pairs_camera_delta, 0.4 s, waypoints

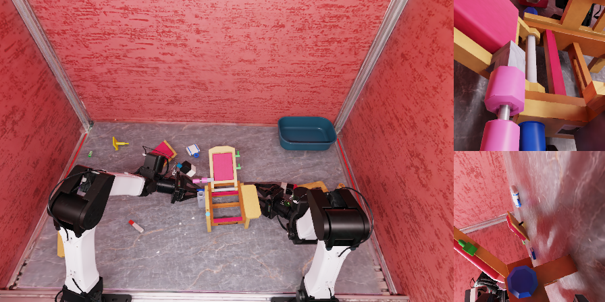R 109 150 937, -72 -35 60, 1 86 51, 51. L -104 146 933, 92 24 30, 11 60 -79, 18. Camera 872, 2 -63 -78

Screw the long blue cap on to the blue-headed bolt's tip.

R: position x=+1 y=-11 z=-11 rotation rx=+4.9 ry=+0.0 rz=+0.2 grip=+1 | L: grip=-6
